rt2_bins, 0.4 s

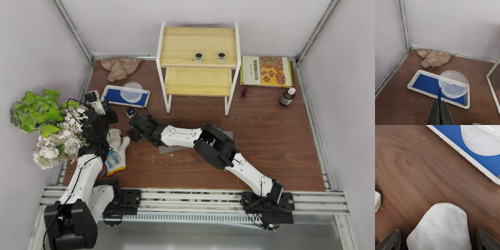R 325 252 14, 55 51 -66, 68 -73 1, 87. L 334 344 199, 96 11 -26, 13 -99 8, 2. Camera -146 -8 949, 46 3 -89, 2 -100 -2

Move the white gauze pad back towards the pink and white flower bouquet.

0 133 139 163 152 116 127 16 128 128 128 128 128 128 255
